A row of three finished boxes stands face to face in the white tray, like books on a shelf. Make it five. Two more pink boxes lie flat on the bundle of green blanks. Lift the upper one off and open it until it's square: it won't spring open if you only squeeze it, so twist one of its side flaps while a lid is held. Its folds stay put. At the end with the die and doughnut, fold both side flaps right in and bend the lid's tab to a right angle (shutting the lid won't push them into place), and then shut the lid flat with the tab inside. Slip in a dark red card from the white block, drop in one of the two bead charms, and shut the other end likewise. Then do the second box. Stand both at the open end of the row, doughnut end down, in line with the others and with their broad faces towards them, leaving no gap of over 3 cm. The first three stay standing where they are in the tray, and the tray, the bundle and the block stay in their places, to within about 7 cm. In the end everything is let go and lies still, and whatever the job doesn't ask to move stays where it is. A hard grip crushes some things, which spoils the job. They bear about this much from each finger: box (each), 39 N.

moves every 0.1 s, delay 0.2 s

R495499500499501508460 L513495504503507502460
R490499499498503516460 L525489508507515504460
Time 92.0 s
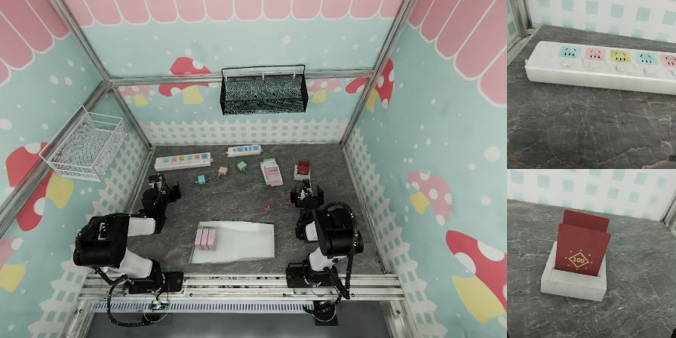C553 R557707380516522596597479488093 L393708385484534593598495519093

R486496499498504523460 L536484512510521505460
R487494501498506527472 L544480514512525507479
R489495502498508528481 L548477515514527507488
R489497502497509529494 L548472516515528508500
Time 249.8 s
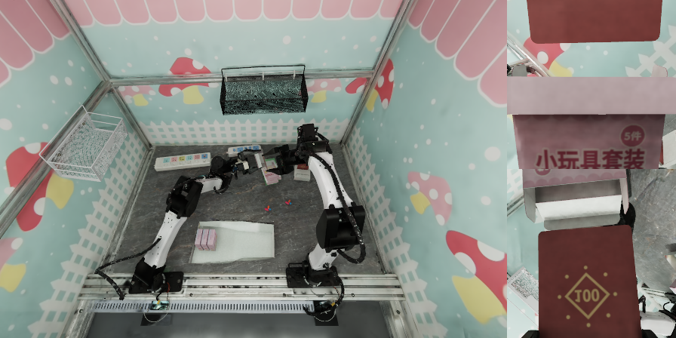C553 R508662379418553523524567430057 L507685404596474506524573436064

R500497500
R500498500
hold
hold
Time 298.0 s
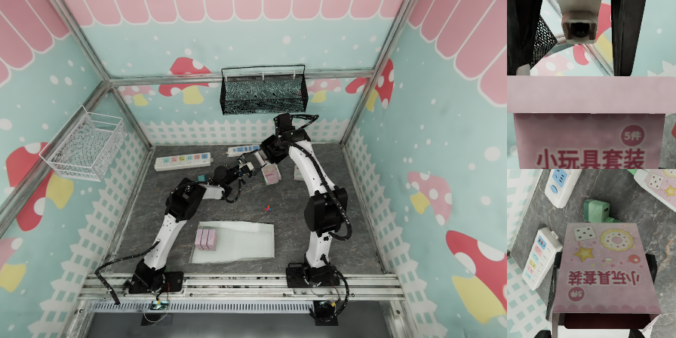C553 R507671398454579540553561442044 L507684405586464537552562441064

R501501497
R501501497
R501501497
R501501497
R501500498
R501500498
R501499498
R501499498
R501499498
R501499498
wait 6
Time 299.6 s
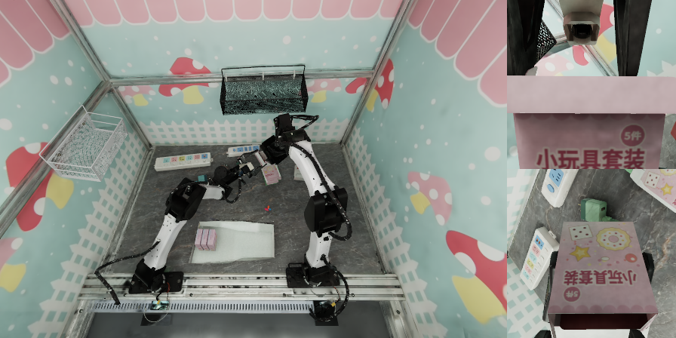C553 R507672397454579540553561441044 L507684405586464537552562441064

hold
hold
L499499501
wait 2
R499505501499500500500
R499510503497500499500
R499514504496500499500
R498518505495500499500
R498522506495500498500
R498525507494500498500
R498527507493500498500
R498528507493500498500
R498526507493500498500 L499497500
R498524505494500498500 L499495500
R498523505494500499500 L499494499
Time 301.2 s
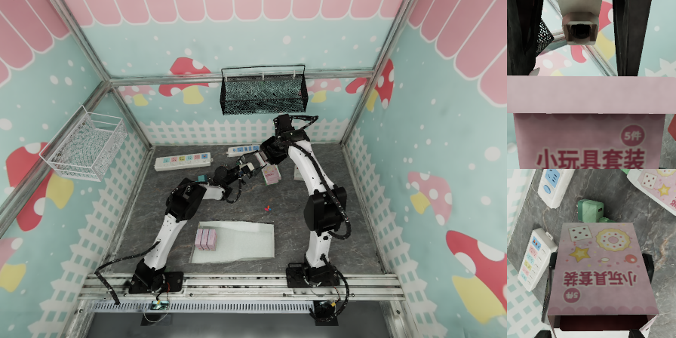C553 R507673398454580539554560440044 L507685405586465538551562440064

R498522504494500499500 L499494499
R501510497496499499500 L499494499
R503498490498499500500 L499494499
R505486483500500500500 L499494499
R506475476502499501500 L499494499
R506478478 L499496501
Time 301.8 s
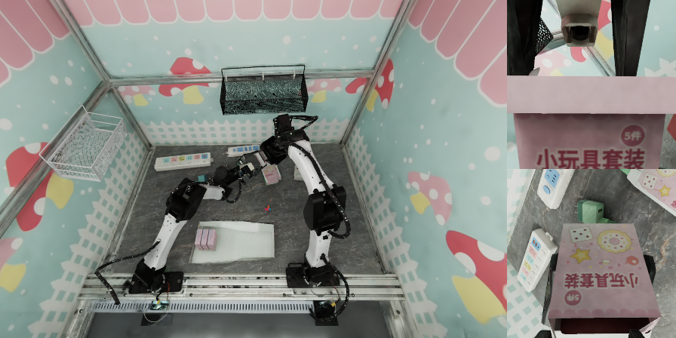C553 R507673398454580539554560440044 L507685405586465537551562440064

R504484486 L499501503
R501490496 L501504503497500502500
R499494502503499501500 L502505502497501503500
R499492504504499501500 L503505501498501503500
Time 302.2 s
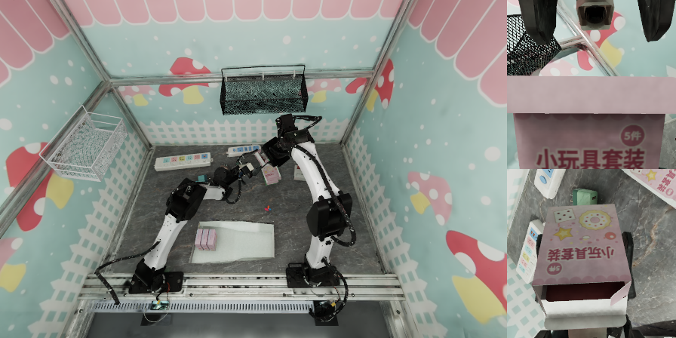C553 R509669391455581537554558439044 L506682404584461537554562443064

R498491505505499501500 L503505501498501503500
R498491506505499501500 L502503500
R498491506505500501500 L502501499
R498492505505500501500 L501499498
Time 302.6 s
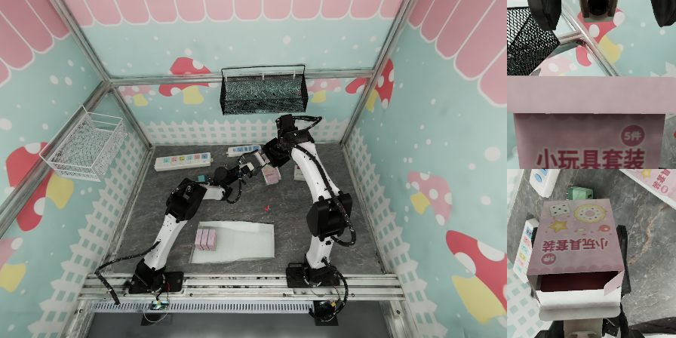C553 R509669390455581536554557439044 L507684405585463538553561441064

R499493504504500501500 L501498498
R500494502 L500497498
R500496500 L500497498
L500497499
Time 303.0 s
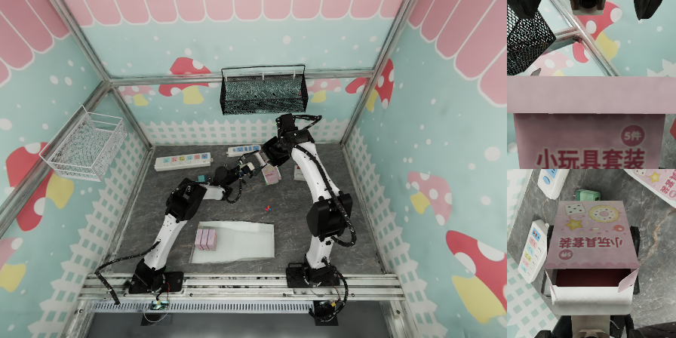C553 R508668392454580539554560441044 L507684405585465538552561440064

L500498499
hold
hold
hold
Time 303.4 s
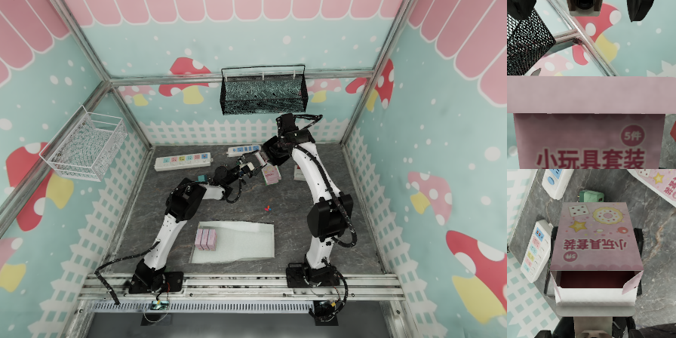C553 R508667392454579540554561441044 L507684405586464538552562441064

R500505504499500500526
R500509506499500500526
R499511509499500500514
R499512508
R499515508
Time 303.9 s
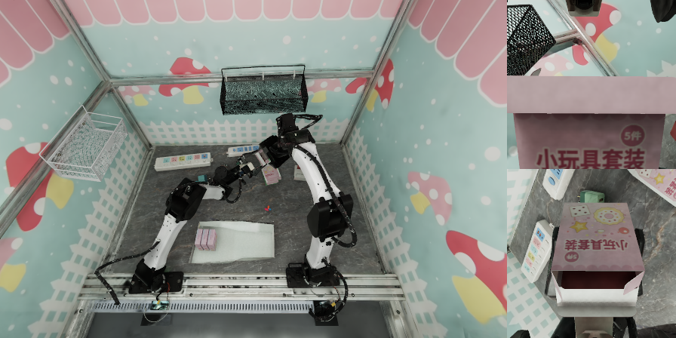C553 R508667392454579540554561442069 L507684405586464538552562441064

R500518509497501500500
R500521510497501500500
R500522511497501500500
R500522511496501500500
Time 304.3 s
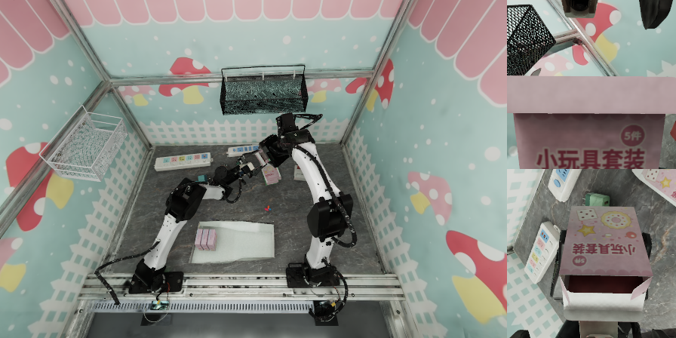C553 R508667393453578542553563443069 L507684405586464538552562441064

R500520510496501500500
R500519508496501500500
R501517506496501500500
R501517506496501500500
